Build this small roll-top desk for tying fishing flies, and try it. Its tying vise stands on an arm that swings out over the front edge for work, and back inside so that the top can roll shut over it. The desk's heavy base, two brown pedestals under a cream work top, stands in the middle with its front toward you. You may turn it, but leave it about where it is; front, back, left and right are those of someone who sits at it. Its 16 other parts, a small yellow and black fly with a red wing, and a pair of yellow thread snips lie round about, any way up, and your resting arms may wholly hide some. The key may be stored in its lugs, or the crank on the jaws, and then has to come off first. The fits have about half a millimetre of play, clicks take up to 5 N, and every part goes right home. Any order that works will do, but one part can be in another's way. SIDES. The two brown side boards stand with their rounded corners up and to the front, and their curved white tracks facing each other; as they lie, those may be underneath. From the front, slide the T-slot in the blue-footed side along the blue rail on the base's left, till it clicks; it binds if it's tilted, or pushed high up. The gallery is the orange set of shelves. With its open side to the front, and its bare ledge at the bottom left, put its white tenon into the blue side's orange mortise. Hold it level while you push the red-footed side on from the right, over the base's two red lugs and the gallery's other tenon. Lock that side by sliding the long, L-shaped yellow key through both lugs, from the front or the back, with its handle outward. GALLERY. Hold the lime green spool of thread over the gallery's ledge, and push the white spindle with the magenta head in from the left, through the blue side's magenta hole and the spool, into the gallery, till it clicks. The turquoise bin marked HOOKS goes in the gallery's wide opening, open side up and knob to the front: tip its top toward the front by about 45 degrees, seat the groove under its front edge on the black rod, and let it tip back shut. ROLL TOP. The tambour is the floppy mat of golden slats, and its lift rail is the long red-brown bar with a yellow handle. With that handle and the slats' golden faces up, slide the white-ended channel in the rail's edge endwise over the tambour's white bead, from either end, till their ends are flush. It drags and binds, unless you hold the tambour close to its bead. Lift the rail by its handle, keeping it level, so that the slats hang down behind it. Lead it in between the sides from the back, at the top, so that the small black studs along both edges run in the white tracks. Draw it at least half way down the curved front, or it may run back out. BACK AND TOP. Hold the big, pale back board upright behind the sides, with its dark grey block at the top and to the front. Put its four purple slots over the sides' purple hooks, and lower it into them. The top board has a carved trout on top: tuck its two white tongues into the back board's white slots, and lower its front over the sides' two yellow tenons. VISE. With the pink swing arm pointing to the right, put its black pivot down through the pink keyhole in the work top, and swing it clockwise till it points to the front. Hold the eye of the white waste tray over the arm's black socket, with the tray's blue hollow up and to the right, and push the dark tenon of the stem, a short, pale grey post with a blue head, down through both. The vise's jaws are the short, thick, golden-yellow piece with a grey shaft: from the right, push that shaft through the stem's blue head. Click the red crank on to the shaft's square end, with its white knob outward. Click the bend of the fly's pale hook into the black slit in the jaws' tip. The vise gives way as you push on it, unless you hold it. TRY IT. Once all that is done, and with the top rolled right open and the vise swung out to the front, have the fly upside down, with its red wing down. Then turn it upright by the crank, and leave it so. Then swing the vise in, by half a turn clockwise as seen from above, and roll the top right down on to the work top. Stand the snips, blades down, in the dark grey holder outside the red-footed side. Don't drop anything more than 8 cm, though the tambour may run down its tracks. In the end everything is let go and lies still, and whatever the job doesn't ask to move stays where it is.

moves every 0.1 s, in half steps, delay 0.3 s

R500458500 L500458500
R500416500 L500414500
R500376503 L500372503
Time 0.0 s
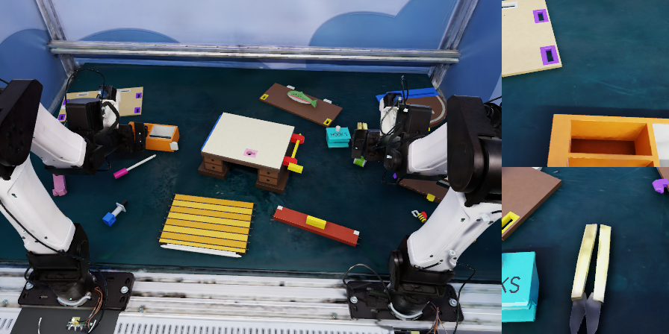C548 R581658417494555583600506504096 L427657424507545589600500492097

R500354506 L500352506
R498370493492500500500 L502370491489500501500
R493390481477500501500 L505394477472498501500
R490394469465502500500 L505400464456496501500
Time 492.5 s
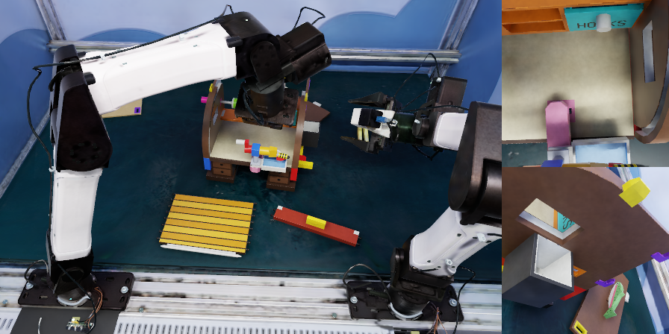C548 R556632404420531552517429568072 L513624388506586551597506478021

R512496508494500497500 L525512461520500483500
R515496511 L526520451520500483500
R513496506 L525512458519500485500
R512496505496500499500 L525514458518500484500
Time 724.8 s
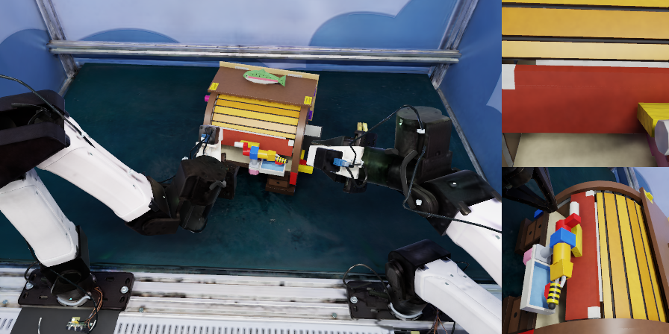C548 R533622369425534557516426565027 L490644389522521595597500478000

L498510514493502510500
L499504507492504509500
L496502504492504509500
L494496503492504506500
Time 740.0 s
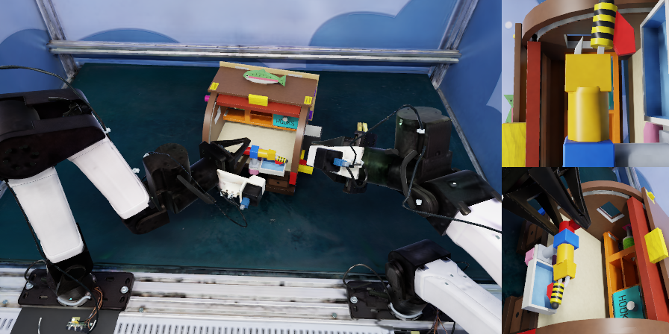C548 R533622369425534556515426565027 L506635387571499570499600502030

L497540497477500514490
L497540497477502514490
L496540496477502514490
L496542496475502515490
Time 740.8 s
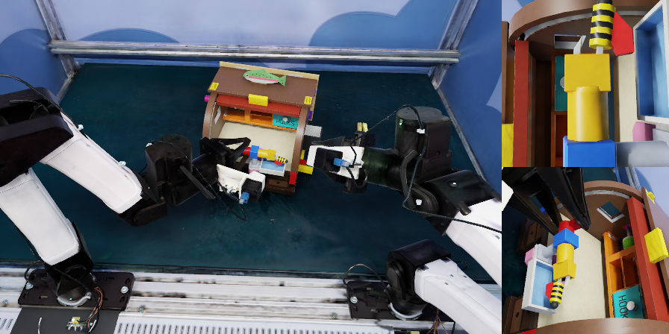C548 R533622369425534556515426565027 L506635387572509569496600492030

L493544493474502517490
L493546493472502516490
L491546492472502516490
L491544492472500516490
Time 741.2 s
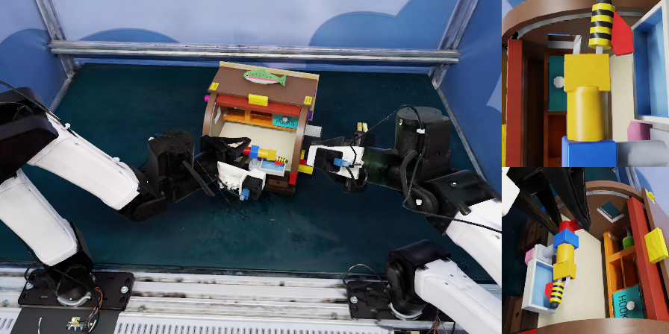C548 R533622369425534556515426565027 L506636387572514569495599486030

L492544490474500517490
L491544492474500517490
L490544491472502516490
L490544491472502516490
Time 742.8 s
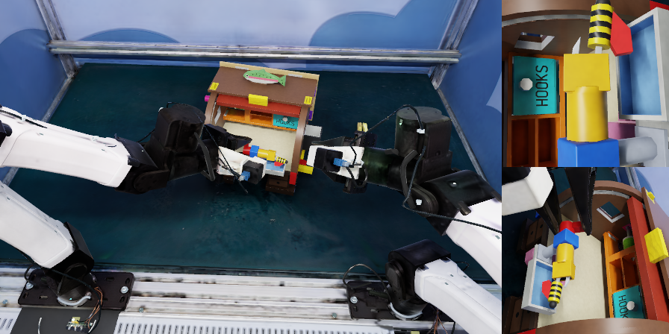C548 R533622369425534556515426565027 L506637388571536560487591461030

L484540482472500516490
L485540481478500512490
L485538481481500512490
L484538482484500512490
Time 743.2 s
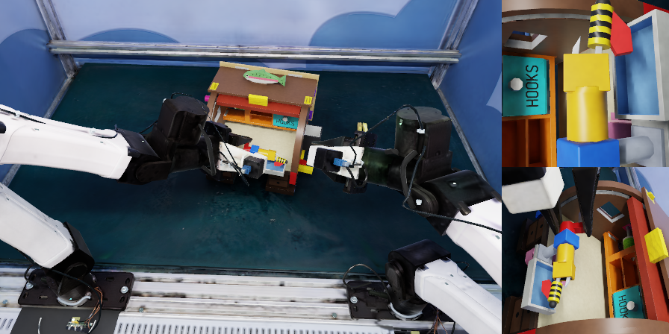C548 R533622369425534556515426565027 L506637388570542557485588454030

L484538482484502512490
L485538484485502513490
L487538485486502512490
L488536486488500513490
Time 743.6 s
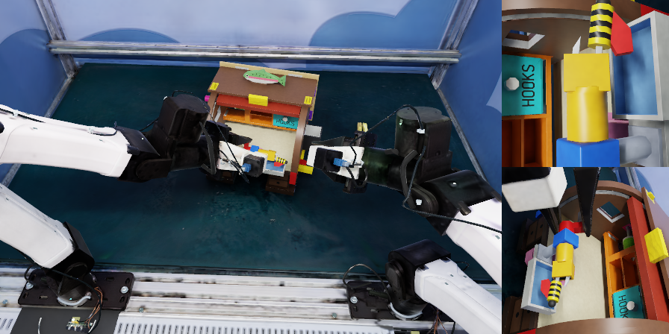C548 R533622369425534556515426565027 L506637387570543556485586452030

L488536486489500512490
L488536486491502513490
L489534488492502512490
L491530489493502510490
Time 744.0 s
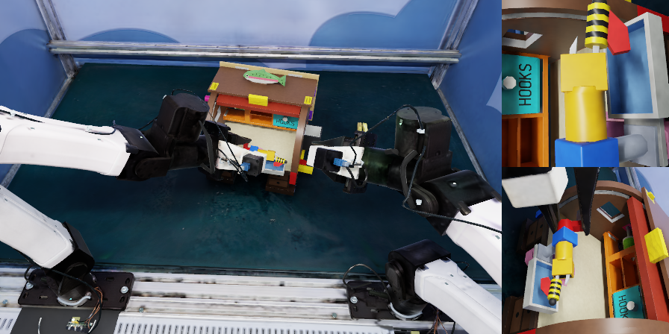C548 R533622369425534556515426565027 L505637387570545556485585450030

L492530490493502510490
L491530492493502510490
L491528492493500510490
L491528492495500509490
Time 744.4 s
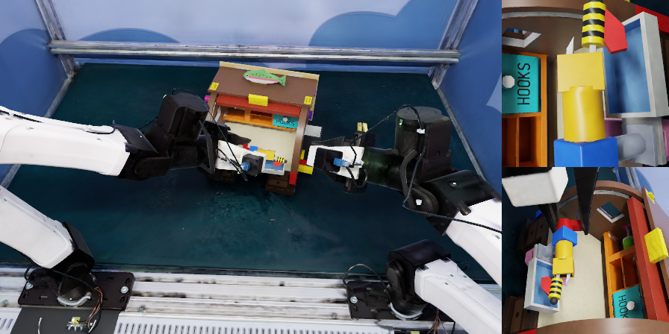C548 R533622369425534556515426565027 L505637387570545555485585450030

L491528492495500509490
L490528493495500509490
L490528493495500509490
L490528493495500509490
L490528493495500509490
L490528493495500509490
L490528493495500509490
L490528493495500509490
L490528493491500510490
L490528493485502511490
L490528491481502512490
L492528488478502512490
L492526488477502514490
L492526488475502513490
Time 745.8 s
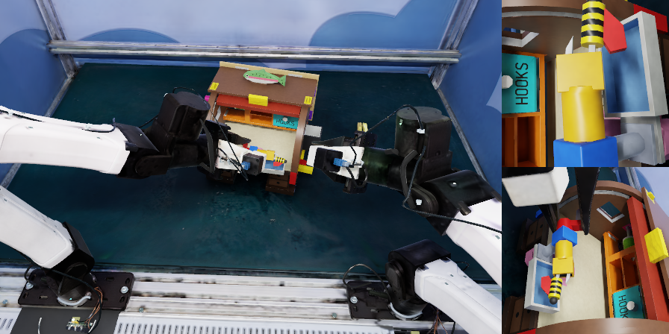C548 R533622369425534556515426565027 L505637387569547554484584448030

L492526488475502513490
L491526489476502511490
L491526489476502511490
L492524488475502513490
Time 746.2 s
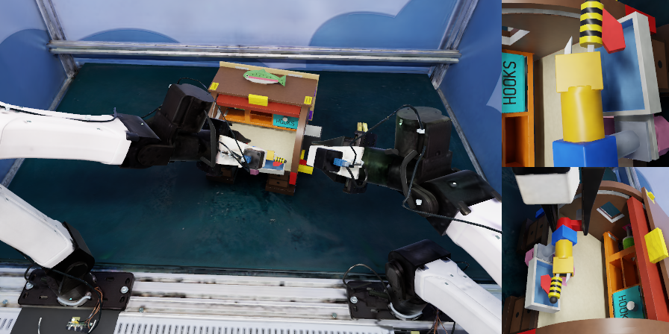C548 R533622369425534556515426565027 L505638387568554550481579441030

L491524486475502513490
L491524486475502513490
L491522486475502513490
L491522486475502513490
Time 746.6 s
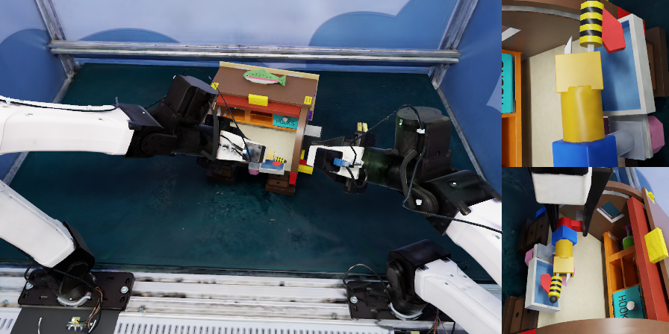C548 R533622369425534556515426565027 L505638387566560544479572434030

L491522486475502513490
L491520486474502511490
L491520486474504511490
L491518486474504511490
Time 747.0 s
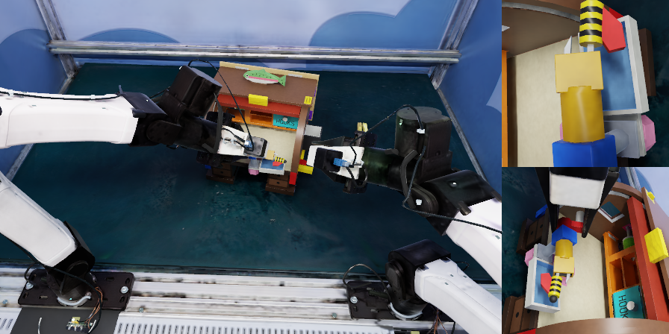C548 R533622369425534556515426565027 L505638387565566539477565427030

L492518485475502513490
L491516483475502513490
L489516485475502513490
L491516486474502511490
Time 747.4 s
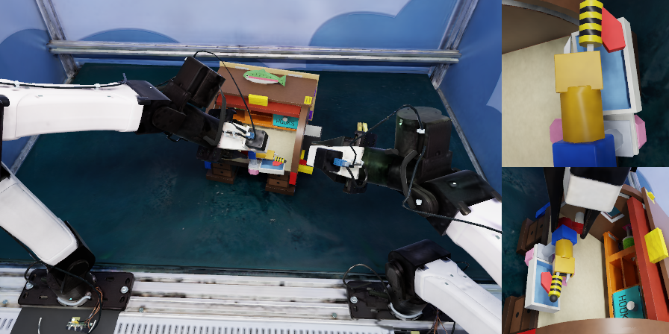C548 R533622369425534556515426565027 L505639387563571532475557422030

L492514485474502511490
L491514483474502511490
L492512485475502510490
L492510485475502510490
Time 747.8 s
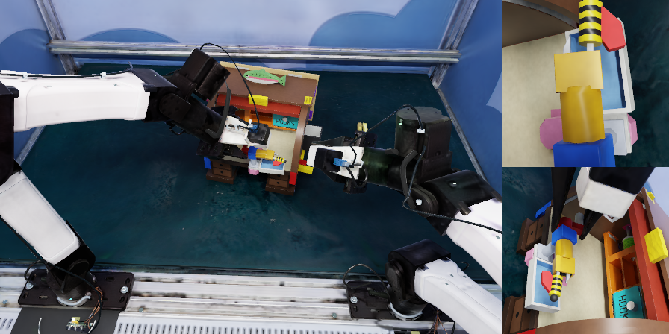C548 R533622369425534556515426565027 L505639387561576525474548417030

L492510485474502511490
L492510485474502511490
L492508485475502510490
L492506485475502510490
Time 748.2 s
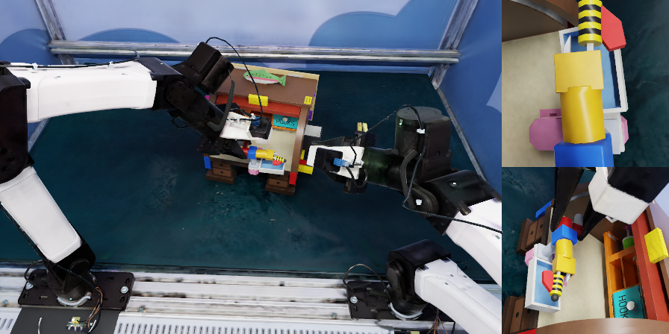C548 R533622369425534556515426565027 L505640386558580517473539412030

L492506485475504510490
L492504485475504510490
L492504485475502510490
L492502485478502510490
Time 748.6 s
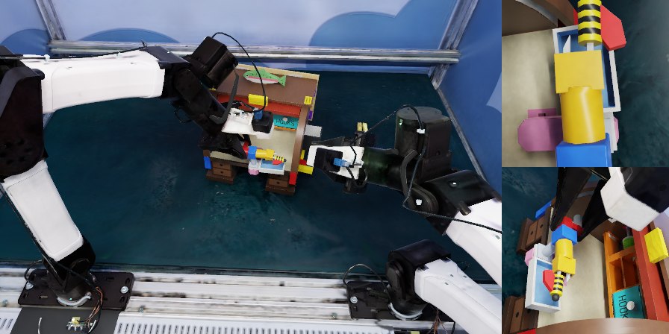C548 R533622369425534556515426565027 L505640386555583508472528408030

L495500490479502508490
L497500494482502508490
L500498500483502507490
L503496503489502503490
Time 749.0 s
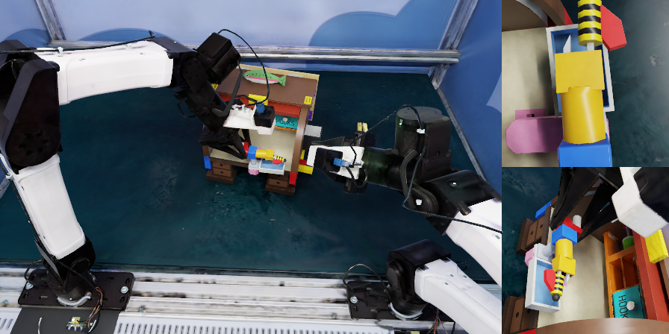C548 R533622369425534556515426565027 L505640386553585499471517406030

L505496507494502503490
L508496512
L506494514
L506494514
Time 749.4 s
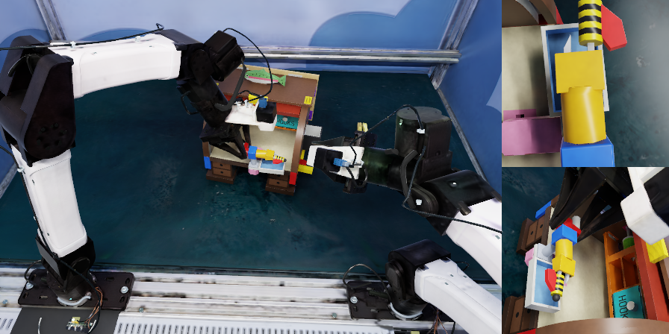C548 R533622369425534556515426565027 L504641386550586491471508405030

L506494514507502498490
L508494512508502497490
L506494514508502497490
L506494514508502497490
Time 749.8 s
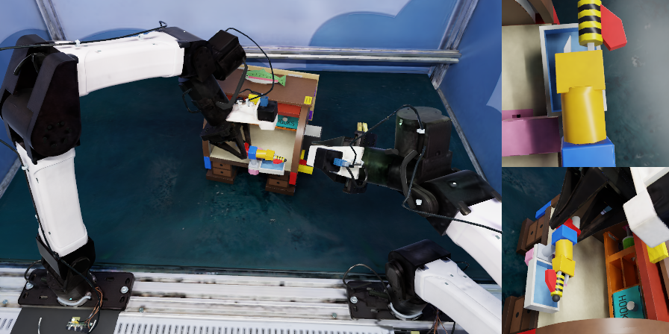C548 R533622369425534556515426565027 L504641386549586489471505404030

L505494512507502498490
L506494511507502498490
L506496511506500497490
L506496511506500497490
L506496511506500497490
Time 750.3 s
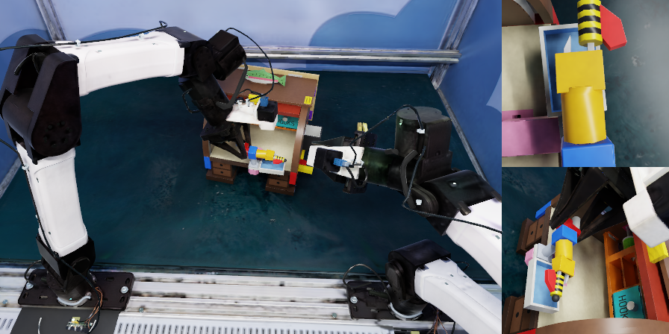C548 R533622369425534556515426565027 L505641386549586489470505405030

L506496511506500497490
L506496511506500497490
L505496510506498497490
L505496510
L505496510
L505496510
L503496508
L503496506
L502498504
L503496503
L501498501
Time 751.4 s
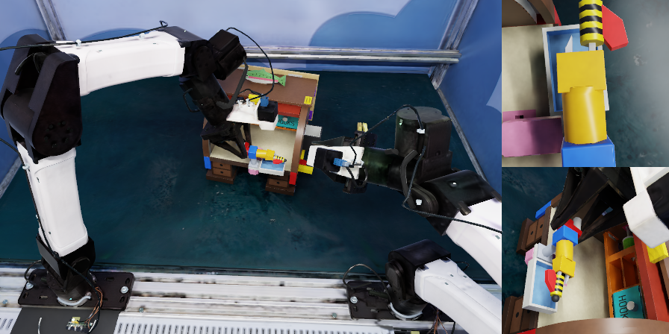C548 R533622369425534556515426565027 L505641386549586490469506405030

hold
hold
hold
hold
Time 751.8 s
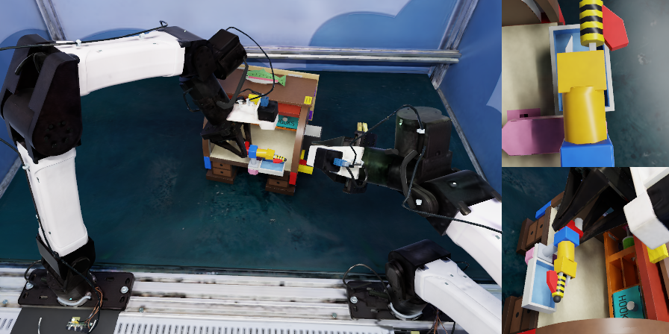C548 R533622369425534556515426565027 L505641387549587491470507405030

hold
hold
hold
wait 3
L499498499500500500514
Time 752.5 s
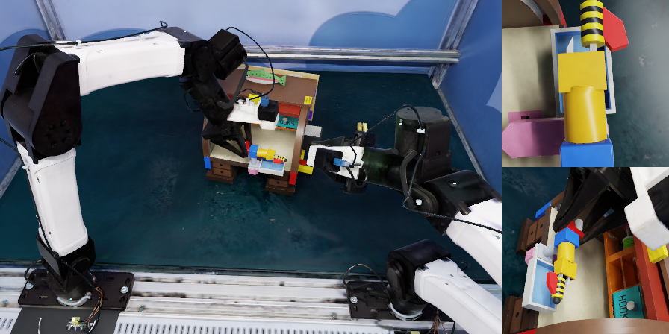C548 R533622369425534556515426565027 L505641387550586491470507405030

L499498499500500500514
L499498499500500500513
L500494500
L501494501
L501494501
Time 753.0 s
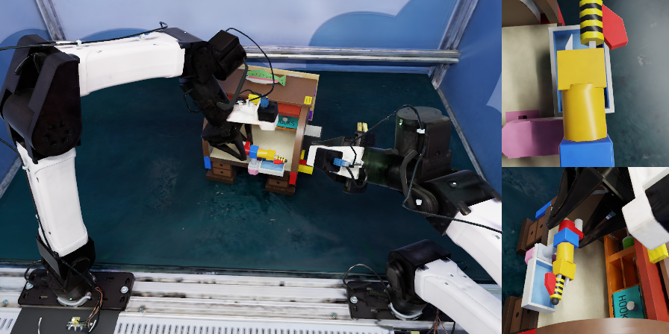C548 R533622369425534556515426565027 L505641386549586491470507405043

L501494501
L501494501
L501494501
L501494501
L501494501
L501494501
L501494501
L501494501
L501496501
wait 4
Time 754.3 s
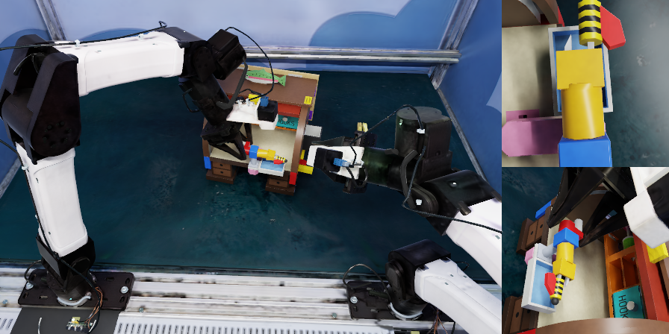C548 R533622369425534556515426565027 L505641386550586491470507405043

L489476503
L475454507
L456426495
L441414479503504500500
L430408455508508500500
L426408444516512501500
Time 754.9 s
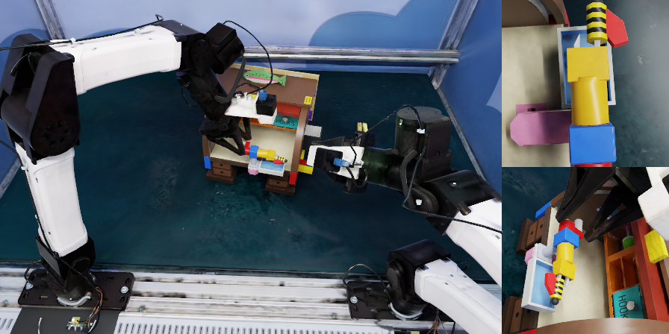C548 R533622369425534556515426565027 L503636388550586492472508404043

L442438453525516499500
L460466469534518498500
L487508491540520498500
L505538507544518499500
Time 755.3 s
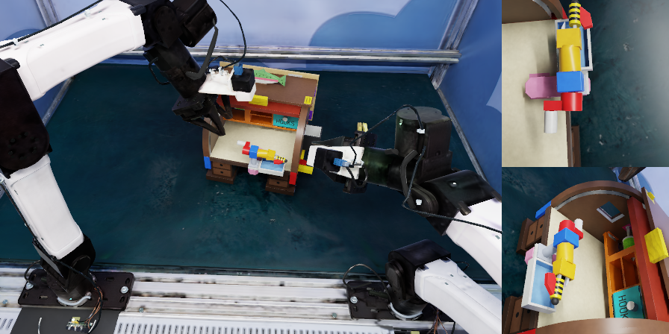C548 R533622369425534556515426565027 L493617382554584500470519406043

L525550523549516496500
L537546531553516492500
L543536536557514487500
L546528539560512484500
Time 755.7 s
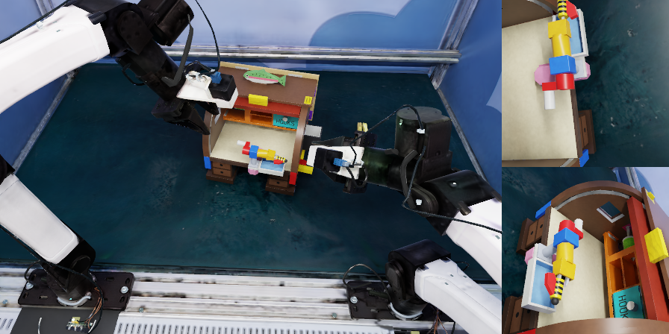C548 R533622369425534556515426565027 L489618379555582512464537414043

L546522533561510483500
L543516530563508481500
L535504524564506480500
L529496518564504477500
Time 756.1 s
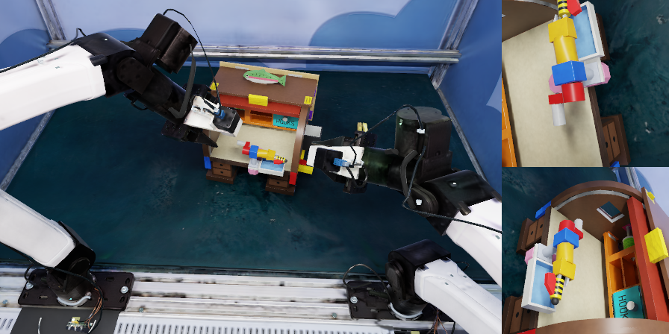C548 R533622369425534556515426565027 L493624380559576526462555426043

L520484510564502477500
L514476505562500476500
L504466498562498473500
L495462493562496473500
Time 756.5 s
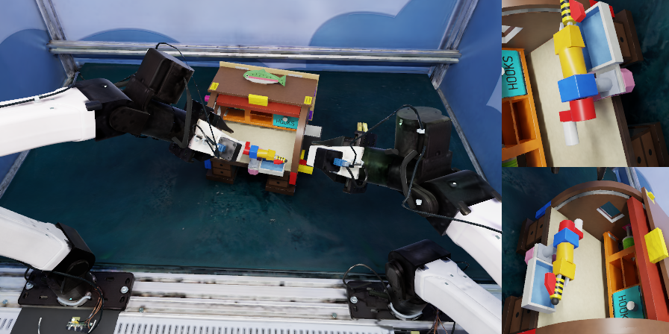C548 R533622369425534556515426565027 L496628380566563541464575445043

L487460488561494471500
L482458484558492472500
L485474492555488469500
L487490499554486468500
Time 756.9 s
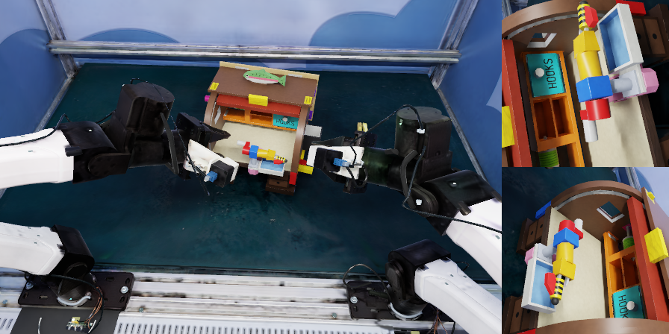C548 R533622369425534556515426565027 L494625376573542554472590467043

L501514517545486471500
L511520529540486474500
L516492528531490474500
L515480522526492475500
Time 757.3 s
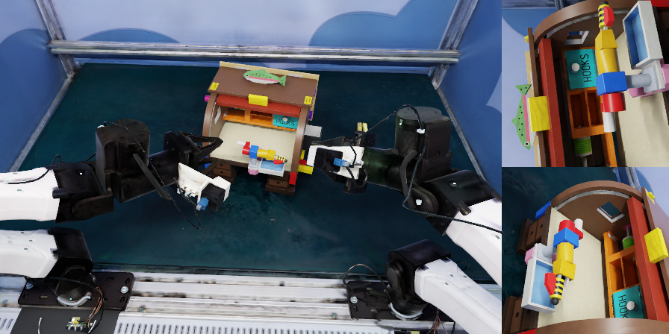C548 R533622369425534556515426565027 L492626373575520563483598489043

L511462518525494472500
L509470514520496478500
L506492511513496485500
L503494508512498487500
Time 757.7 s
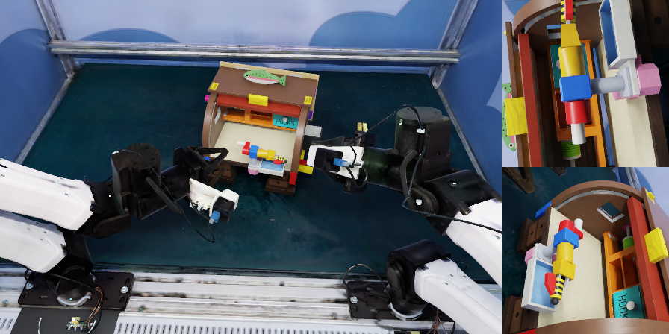C548 R533622369425534556515426565027 L495634377573511567487599497043

L505502510509498490500
L500500506508498494500
L497496506508498494500
L499498507508498494500
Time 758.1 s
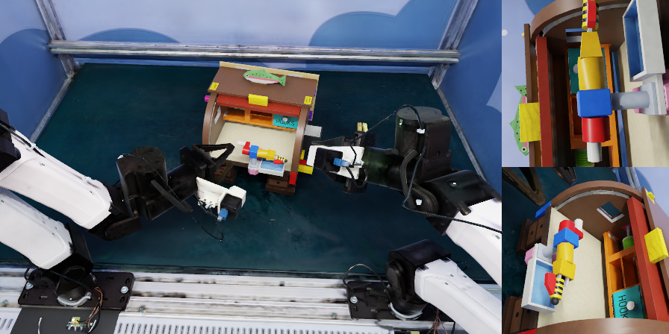C548 R533622369425534556515426565027 L498634378573505568492600501043

L500508508507498495500
L503512508507498495500
L502502507507498493500
L500492506507498493500
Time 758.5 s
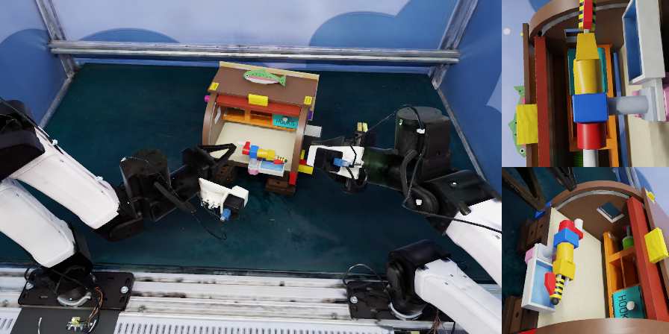C548 R533622369425534556515426565027 L499635379573503568493600503043

L497484503507498493500
L497484503507498493500
L497488503507498495500
L497488503507498495500
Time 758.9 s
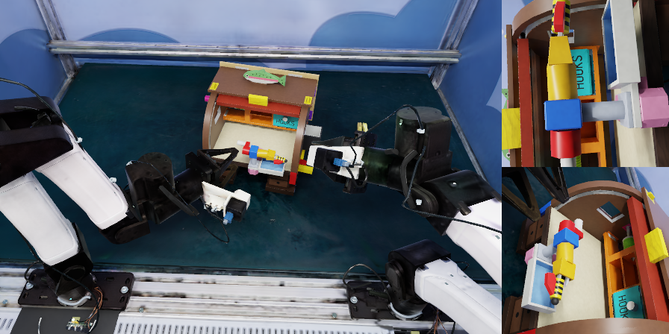C548 R533622369425534556515426565027 L499637380573504568493600502043

L497492503
L496498502
hold
L497504500
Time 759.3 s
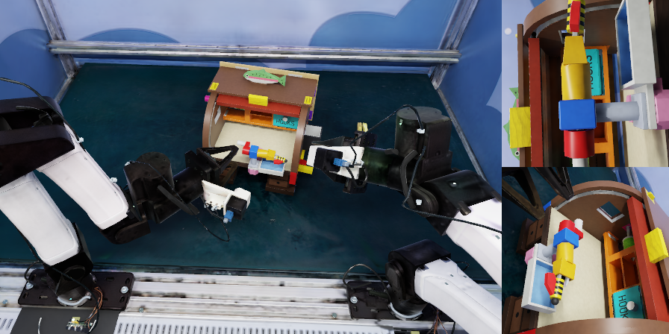C548 R533622369425534556515426565027 L499636380573501568495600504043

L497506500
L499508499
L499506499
L499506499
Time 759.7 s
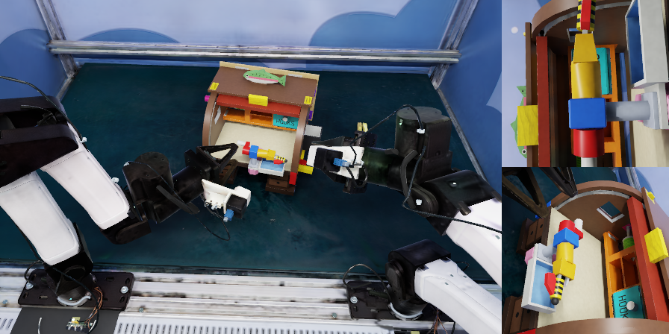C548 R533622369425534556515426565027 L499635381573498569496600506043

L499506499
L499506499
L509508508489500501494
L516508515482498502494
L522506520477498501500
L524494521484498497500
L519496520490498496500
L518502516491500498500
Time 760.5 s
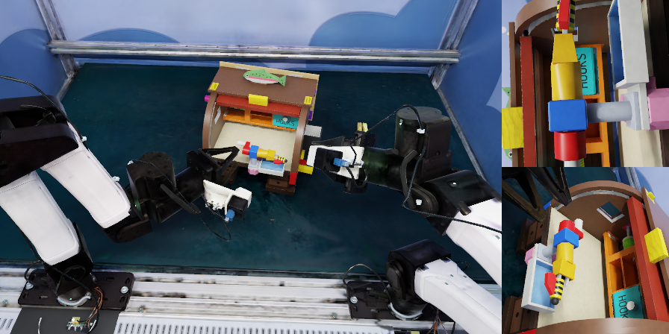C548 R533622369425534556515426565027 L501637382572504569493600501038

L519502515494500497500
L521500516
L521496516
L518492513
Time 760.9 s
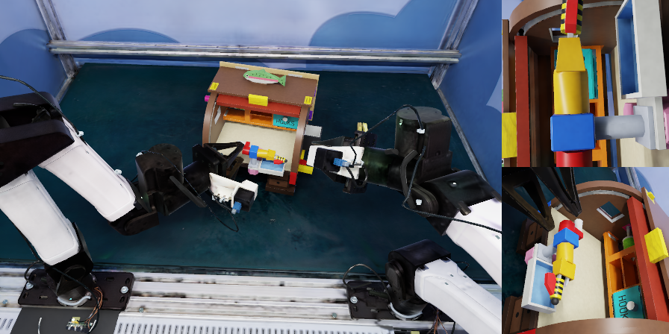C548 R533622369425534556515426565027 L502637384571506570494600498038

L513488509497502494500
L512490505497502494500
L510490504497502494500
L510490504
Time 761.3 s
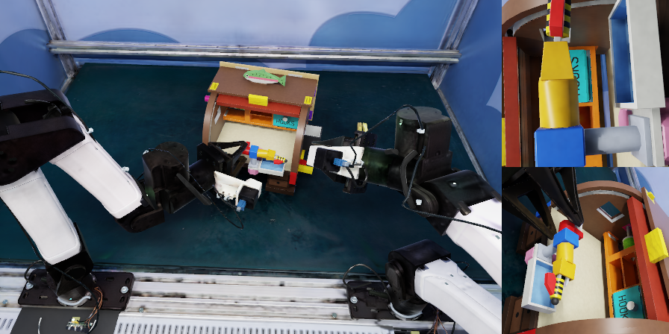C548 R533622369425534556515426565027 L504638386571507570493600497038

L510490504
L509492502
L506496500
hold
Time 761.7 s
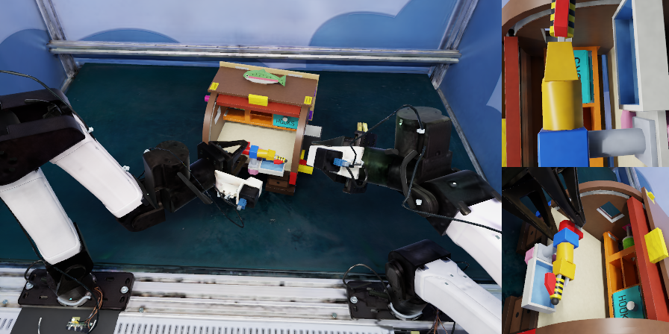C548 R533622369425534556515426565027 L504637386571507570494600497038

hold
L500500500500500500463
L500498500501500501463
L500498500501500501484
